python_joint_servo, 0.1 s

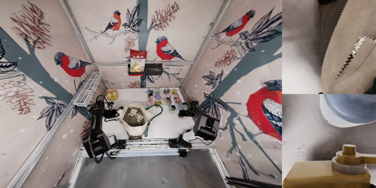R joints -28 86 48 -36 -8 -27, 272 -424 53, 28 0 -96, -1 -100 0, 84. L joints 21 71 58 -73 37 18, 221 281 175, 25 -54 -80, -5 -84 54, 10. Camera -120 59 884, 65 -1 -76, -2 -100 0
right.servo_j([-0.489, 1.505, 0.841, -0.631, -0.136, -0.465])
right.gripper.move(0.084)
left.servo_j([0.362, 1.232, 1.015, -1.279, 0.646, 0.313])
left.gripper.move(0.010)

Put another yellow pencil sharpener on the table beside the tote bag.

right.servo_j([-0.503, 1.505, 0.818, -0.572, -0.162, -0.481])
right.gripper.move(0.044)
left.gripper.move(0.005)
